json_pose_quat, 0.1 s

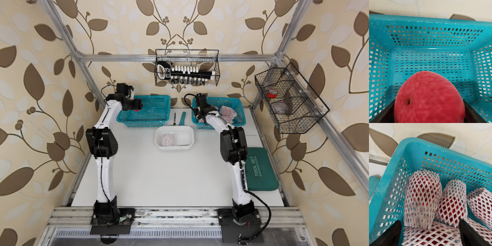R 597 -168 124, 73 -13 -67, 9 -96 27, 75. L 607 276 157, 59 -14 -80, -4 -99 15, 76. Camera -126 -47 890, 63 1 -78, 0 -100 -1
{"right": {"position": [0.597, -0.168, 0.124], "rotation": [0.110, 0.909, 0.094, 0.392], "gripper": 0.075}, "left": {"position": [0.607, 0.276, 0.157], "rotation": [0.076, 0.948, 0.003, 0.310], "gripper": 0.076}}

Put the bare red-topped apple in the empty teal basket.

{"right": {"position": [0.598, -0.166, 0.126], "rotation": [0.108, 0.907, 0.095, 0.395], "gripper": 0.074}, "left": {"position": [0.608, 0.287, 0.134], "rotation": [0.023, 0.956, 0.000, 0.294], "gripper": 0.068}}
